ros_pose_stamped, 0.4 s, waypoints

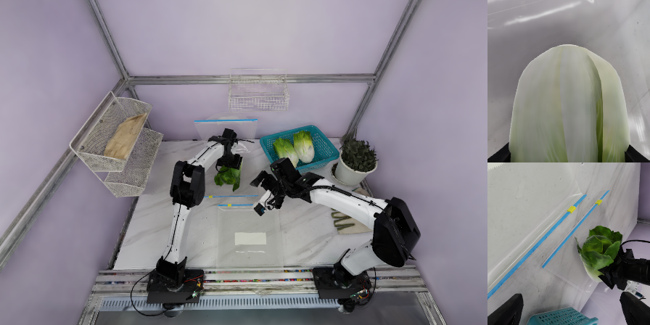R 287 -17 158, 36 55 -75, 42 63 66, 93. L 509 106 56, 29 -17 -94, -30 -95 8, 66. Camera -162 52 874, 65 0 -76, -1 -100 -1
right_pose: {position: {x: 0.2868, y: -0.0171, z: 0.1578}, orientation: {x: 0.270, y: 0.897, z: 0.337, w: 0.099}}
right_gripper: {position: 0.0933}
left_pose: {position: {x: 0.5085, y: 0.1064, z: 0.0557}, orientation: {x: 0.975, y: -0.143, z: 0.159, w: 0.063}}
left_gripper: {position: 0.0662}

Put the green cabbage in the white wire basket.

right_pose: {position: {x: 0.2868, y: -0.0170, z: 0.1577}, orientation: {x: 0.270, y: 0.897, z: 0.337, w: 0.099}}
right_gripper: {position: 0.0943}
left_pose: {position: {x: 0.5080, y: 0.1102, z: 0.0674}, orientation: {x: 0.973, y: -0.145, z: 0.167, w: 0.061}}
left_gripper: {position: 0.0614}
